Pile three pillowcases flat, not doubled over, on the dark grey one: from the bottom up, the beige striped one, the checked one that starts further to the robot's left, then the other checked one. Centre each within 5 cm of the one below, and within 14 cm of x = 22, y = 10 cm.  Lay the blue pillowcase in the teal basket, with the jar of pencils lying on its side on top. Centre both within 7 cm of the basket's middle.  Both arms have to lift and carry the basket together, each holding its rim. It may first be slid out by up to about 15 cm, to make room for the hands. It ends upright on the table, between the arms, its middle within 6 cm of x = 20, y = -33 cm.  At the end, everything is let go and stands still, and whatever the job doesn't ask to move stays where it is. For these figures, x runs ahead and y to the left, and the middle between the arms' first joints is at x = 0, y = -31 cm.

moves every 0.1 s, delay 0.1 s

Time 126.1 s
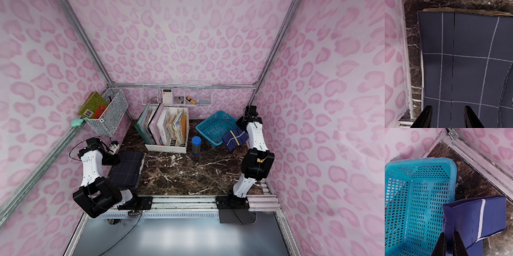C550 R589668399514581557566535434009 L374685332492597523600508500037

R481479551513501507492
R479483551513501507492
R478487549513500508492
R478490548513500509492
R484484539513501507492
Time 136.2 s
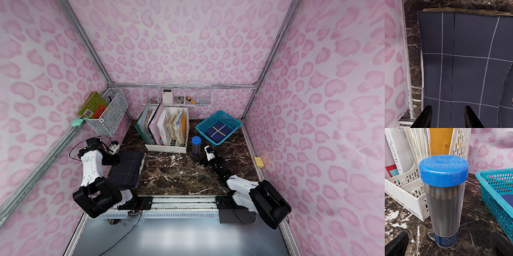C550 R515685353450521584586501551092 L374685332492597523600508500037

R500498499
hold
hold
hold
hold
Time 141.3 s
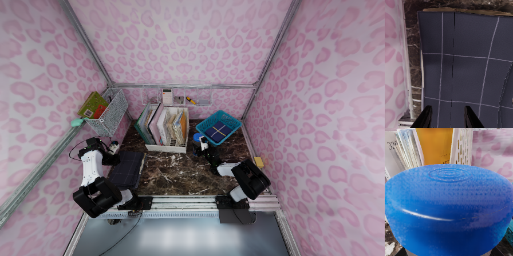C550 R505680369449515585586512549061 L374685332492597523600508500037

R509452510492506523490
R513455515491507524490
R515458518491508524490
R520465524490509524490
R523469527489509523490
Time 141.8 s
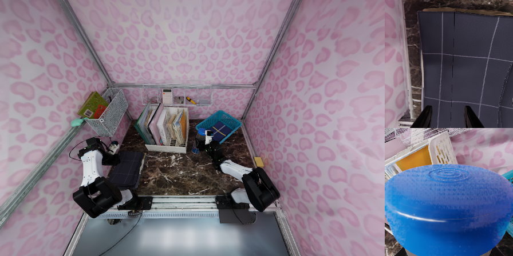C550 R510672374454521586585539535061 L374685332492597523600508500037

R526473531490510522490
R526476534491510521490
R516478526495506516490
R515484527494506515490
R517485530493506516490
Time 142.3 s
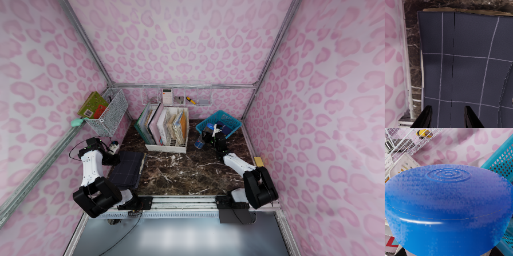C550 R523671384464532587578562509061 L374685332492597523600508500037

R513482528497505514490
R518481531497507514490
R520482532496507515490
R514480529498505513490
R518480532497506513490
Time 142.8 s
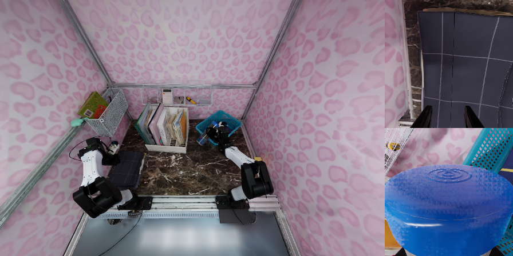C550 R532674393468541585569572491061 L374685332492597523600508500037

R519482533495507514490
R514482529497505512490
R518485531496506512490
R520488532494506513490
R522488537493507514490
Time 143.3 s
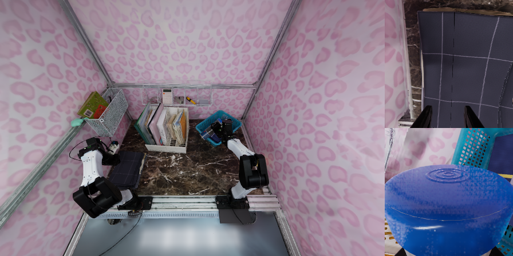C550 R541675403472551581556578471061 L374685332492597523600508500037

R525488538492508515490
R523489534492508514490
R520490532492507514490
R518493529493506513490
R517495528493505512490
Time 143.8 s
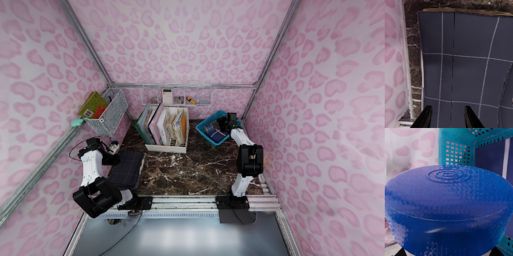C550 R552676414474559576540578452061 L374685332492597523600508500037

R516499526492505511490
R515502526491505510490
R513510523490504508490
R512519521488504506490
R507529514488502503490
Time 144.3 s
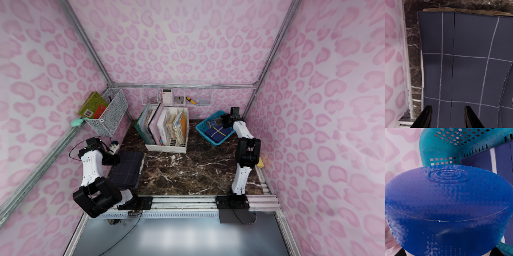C550 R560681423475569568526573436061 L374685332492597523600508500037

R503537509488501501490
R501539505488500499490
R501525506493500498490
R502519508496499497490
R501514508499499497490
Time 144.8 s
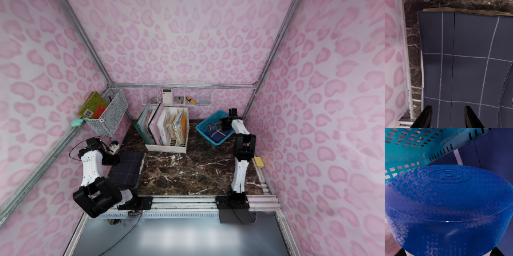C550 R562699423476582552523557421061 L374685332492597523600508500037

R501513511500499497490
R500514510500498497490
R499510510501498497490
R498507510501497498490
R497503511502497498490
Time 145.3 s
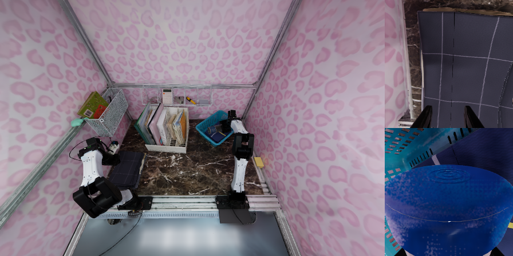C550 R564706422478586547523551417061 L374685332492597523600508500037

R496503511503497498490
R496504510503497498490
R496506509502497498490
R495508509502497498490
R495506509502497499490
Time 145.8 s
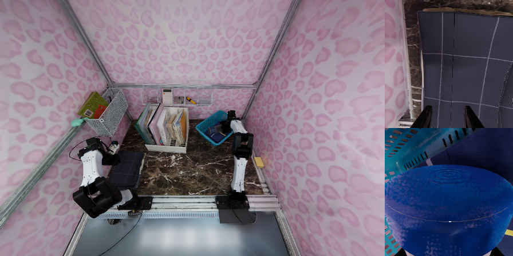C550 R564708423479587546524550417061 L374685332492597523600508500037

R495501510503497499490
R495497510504497499490
R495498510504497499490
R495498509504497499490
R495498509504497499490
R495497509504497499490
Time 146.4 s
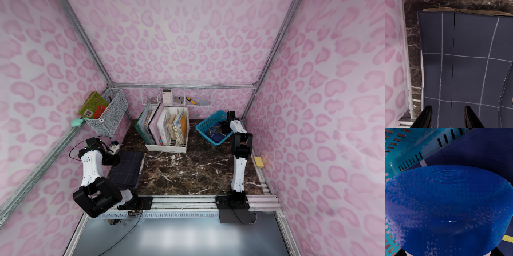C550 R564710423480587545525549416061 L374685332492597523600508500037

R496497508504498500490
R498497506503499500490
R500497504
R501498502
hold
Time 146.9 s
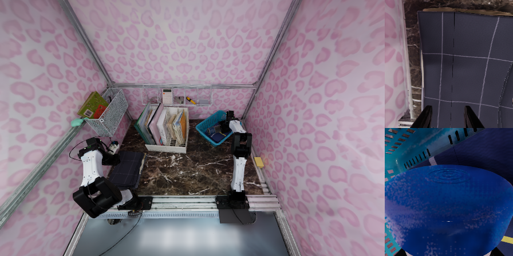C550 R563710425480586547527551418061 L374685332492597523600508500037

hold
hold
hold
R500499500500500500514
R500499500500500500514
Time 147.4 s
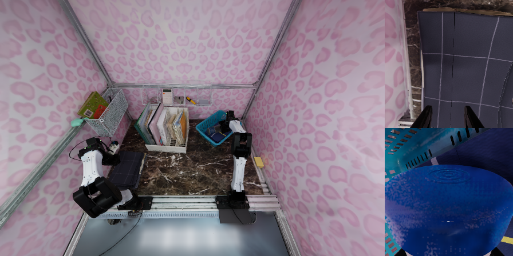C550 R563709425480586547527551418061 L374685332492597523600508500037

R500499500500500500513
R502505496
R502507494497501500500
R502507494497501500500
R503493490497500500500
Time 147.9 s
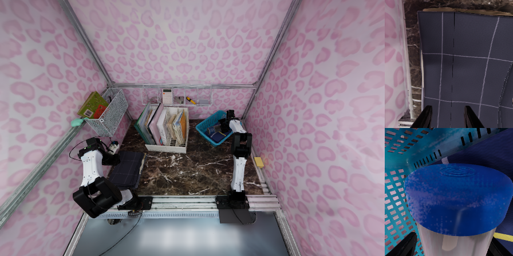C550 R562707427479584550527554420074 L374685332492597523600508500037

R505480486497500499500
R505462481497498498500
R505443478499496496500
R506428478502494493500
R506426476502493491500
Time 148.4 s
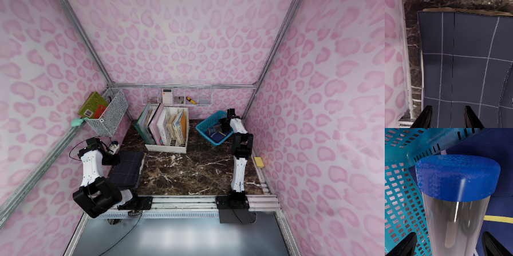C550 R562697423478585547530552420074 L374685332492597523600508500037

R507439464498490489500
R508454453493489487500
R510479443488489487500
R511494440486489487500
R510502449488491490500
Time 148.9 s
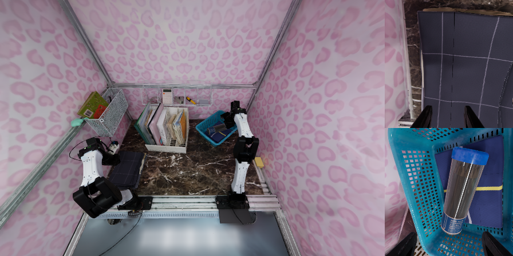C550 R562679413481587545545548425074 L374685332492597523600508500037

R511509450487492490500
R511511455488493491500
R510511456489494491500
R509505467492496493500
R509502471494496493500
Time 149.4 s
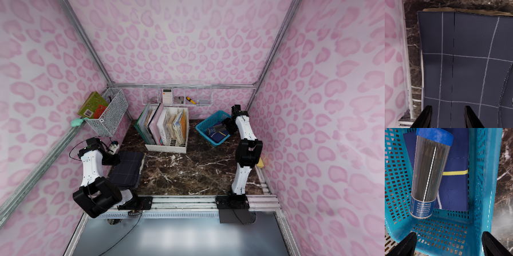C550 R564682398485594532556534425074 L374685332492597523600508500037

R508501475495497494500
R508503473494497494500
R508502476494498495500
R508502478495498495500
R507502478495498496500
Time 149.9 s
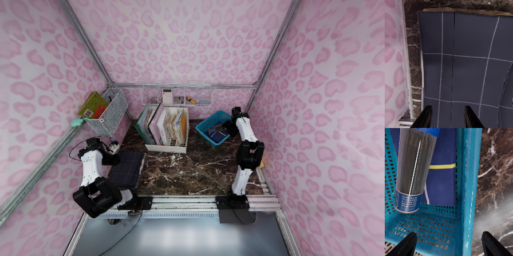C550 R565684392488595528560529426074 L374685332492597523600508500037

R507502478495498496500
R507500479495499496500
R507500481495499496500
R506500483496500496500
R506500485496500497500
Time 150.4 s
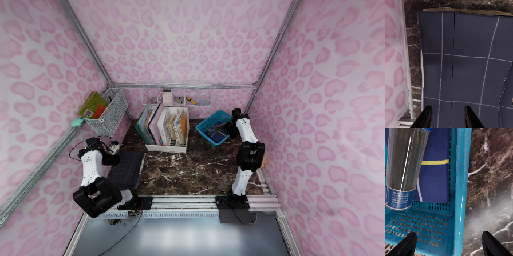C550 R565685388489596525563526427074 L374685332492597523600508500037

R506499486496500497500
R505498488497500497500
R505498488497500497500
R504498489497500498500
R503499492
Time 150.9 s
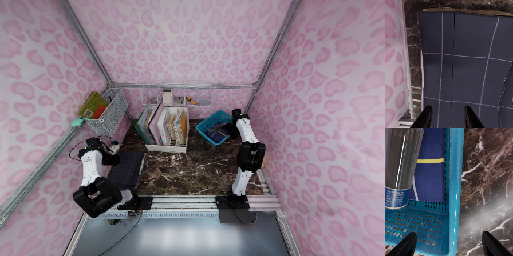C550 R566684386491597523564523427074 L374685332492597523600508500037

R502501496
R501502498
hold
hold
hold
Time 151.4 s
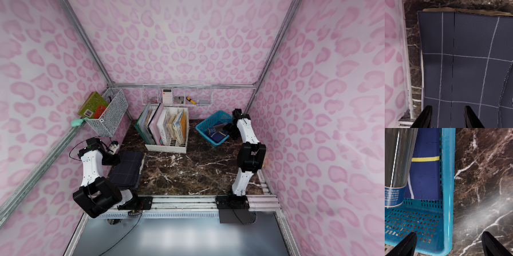C550 R567684384492597521564522426074 L374685332492597523600508500037

R497514503500501500472
R494526505500502500472
R494524505501502500486
R494521510503503500500
R493519514505502500500
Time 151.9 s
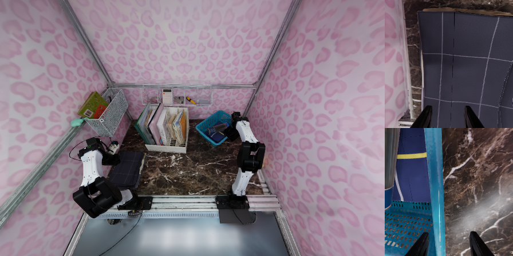C550 R567691383492598518563519425046 L374685332492597523600508500037

R492520514504502500500
R492516512503501500500
R493514513503501500500
R494515511
R494518509
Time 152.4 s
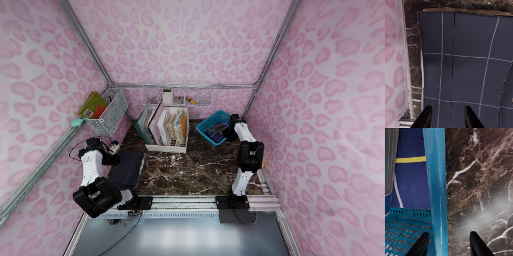C550 R566696385493597522562521425046 L374685332492597523600508500037

R494518508
R493519508
R493520507
R493521507
R494518506
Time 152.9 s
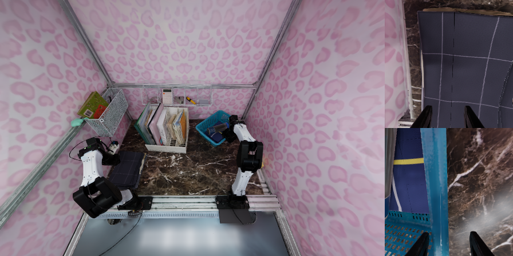C550 R565699386493597523562522425046 L374685332492597523600508500037

R495514506
R495512505
R495511505
R495511504
R495511504
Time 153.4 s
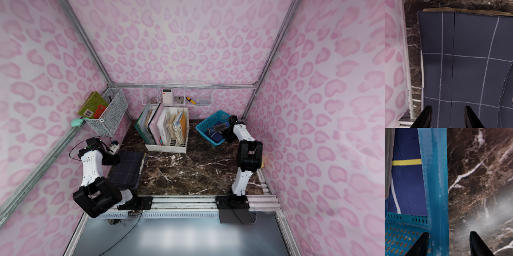C550 R565700386493597523562522425047 L374685332492597523600508500037

R495510503
R497506502
R499502502
hold
hold
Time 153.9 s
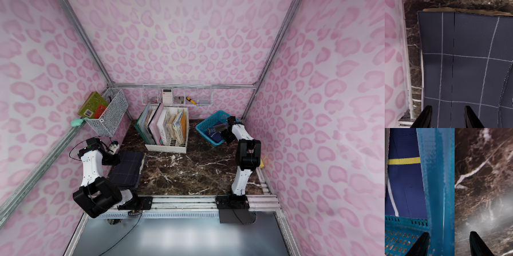C550 R564703387493597522562522424047 L374685332492597523600508500037

hold
R500499500500500500460
R500499500500500500460
R500499500500500500474
R502500497499501500489
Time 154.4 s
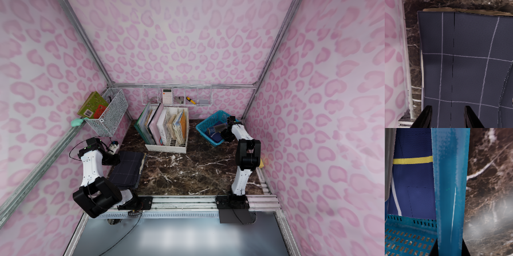C550 R563703388492597523562523425012 L374685332492597523600508500037

R503500496498501500489
R502500496499501500489
R497500485499503500490
R492500472499505500490
R488499459499508500490
R482499451498509500490
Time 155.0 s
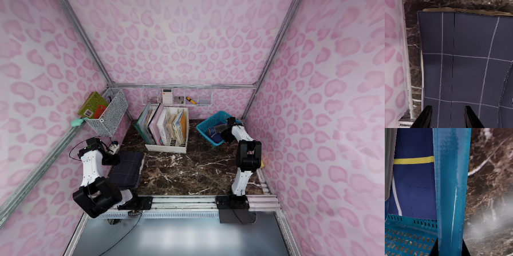C550 R563703384494597525558524422012 L374685332492597523600508500037

R484499463498506500490
R483499465498507500490
R482499465498509500490
R485499467498508500490
R484499467498508500490
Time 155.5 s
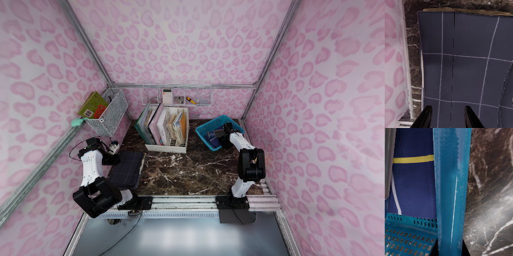C550 R557703372496597525550524417011 L374685332492597523600508500037

R486498470498507500490
R486498469498507500490
R490498474498505500490
R492498477498505500490
R493498479498504500490
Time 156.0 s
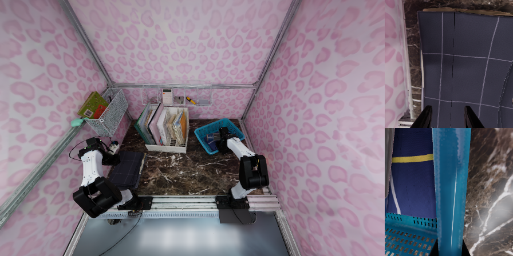C550 R552703364498597526542524412011 L374685332492597523600508500037

R493498479498504499490
R494498480498503499490
R495498481498502499490
R496498482498502499490
R496498481
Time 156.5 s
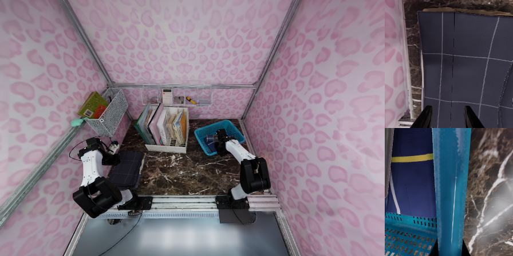C550 R549703360500597526537524410011 L374685332492597523600508500037

R497498482498501499490
R499498484
R500498487
R501498489
R501498489
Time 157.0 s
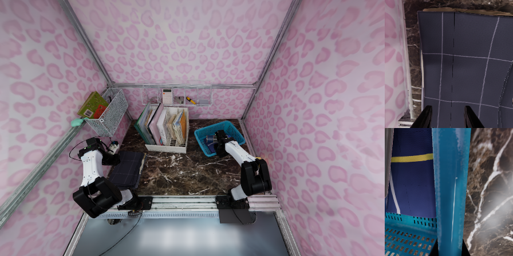C550 R548703358500597526534524409011 L374685332492597523600508500037

R501498489
R501498490
R501499493
R500500497
hold
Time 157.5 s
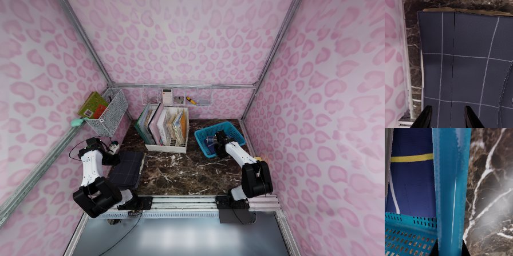C550 R548702356501597524535523409011 L374685332492597523600508500037

hold
hold
R500501499500499500536 L500500500500500500509
R500500499500499500536 L500500500500500500509
R499500501501500501526 L500500500500500500505
R498496508504500501500
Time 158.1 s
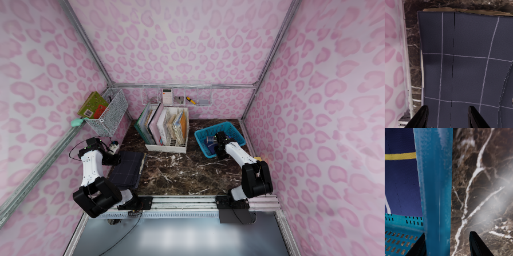C550 R549704353502598520536518408046 L374685332492597523600508500045

R497496510505500502500
R497496510505500502500
R499482506504501501500 L514499501500499498500
R501469500 L529498501501499497500
R502469498 L528498500501499497500
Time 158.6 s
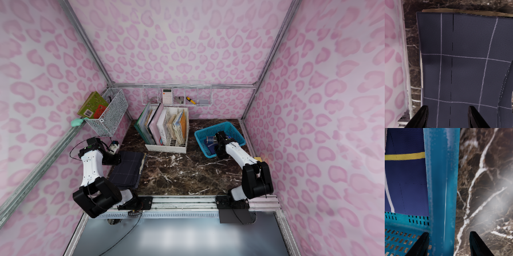C550 R548702354501597523536521409046 L376685333492597524600508499045

R506464497501499500500 L532499496500497496500
R510464494499497499500 L535500495499495495500
R510472494498497499500 L531502495498496496500
R513478499499493499500 L532501493498495496500
R516485503498489499500 L532501493498493496500
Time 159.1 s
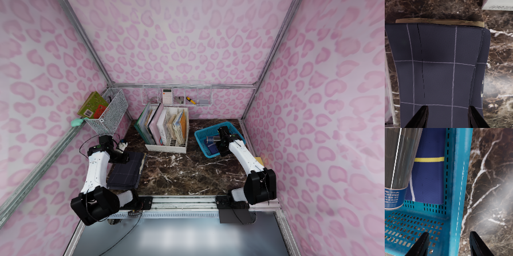C550 R550688354501596527539525411046 L389683334497596526600504497045

R518490509499486498500 L537501494498494496500
R517492514500484498500 L539501494498493496500
R516497516500482498500 L536501493498492496500
R516499518500481498500 L535501493498492496500
R516498520501480499500 L533501494498491496500
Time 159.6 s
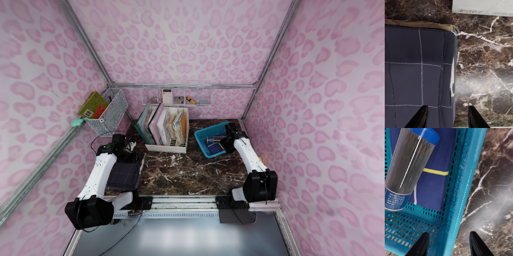C550 R557684358501596528553524418046 L406682335502596526600499497045

R515497522502480499500 L532501495498491497500
R515497524503479499500 L532501496499491497500
R515497525503479499500 L532500496499491497500
R516497527504479499500 L533499498500491497500
R516497528504479499500 L533498500500491497500
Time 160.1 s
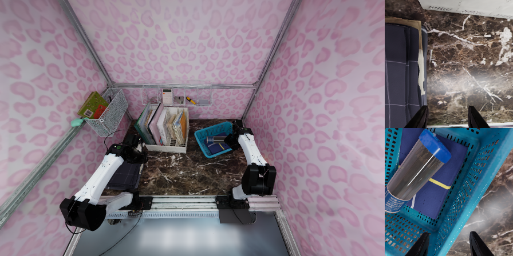C550 R565683364497596529570522432046 L422682333507597525600493499045

R516497528505479499500 L535497503501491497500
R516498529506478500500 L537495507502491497500
R516499529506478500500 L539493509504491497500
R516499530506478500500 L541493510504491496500
R510499524506483500500 L529493509504491497500
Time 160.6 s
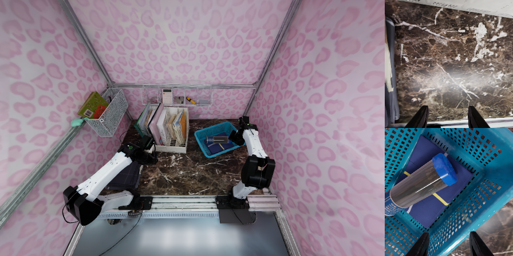C550 R572683372494595531585522452046 L439682331511597523599489501045

R509500523506484501500 L529493510504491497500
R509500523506484501500 L532493510504492497500
R511500524506485501500 L533493509504493497500
R511502525506485501500 L537494509504493496500
R510502524506485502500 L538494510504493496500
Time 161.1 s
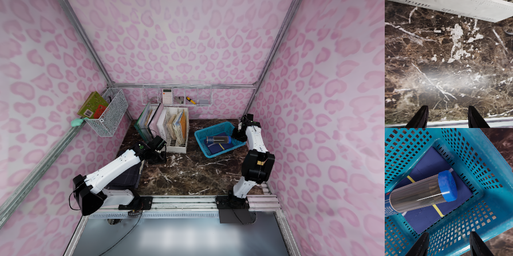C550 R577683379489593534593521471046 L454682332514596524599484506045

R511502526507485502500 L542493510504493496500
R511502527507485502500 L543494513505493495500
R511503527507484502500 L543494515505492495500
R510503527507484502500 L543495516505492495500
R507503520506488503500 L531495514505493496500
